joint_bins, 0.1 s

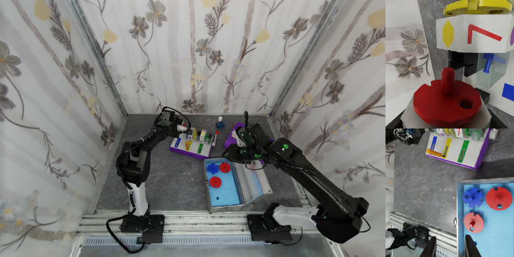R joints 41 70 83 -64 -7 47, 215 -86 295, 36 49 -80, 5 -86 -50, 31. L joints -15 111 82 -14 10 90, 505 145 145, 64 -34 -69, -66 22 -72, 75. Camera -127 73 901, 63 -1 -77, -1 -100 1

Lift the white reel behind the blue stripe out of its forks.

128 128 128 128 128 128 85 128 121 125 121 135 124 90
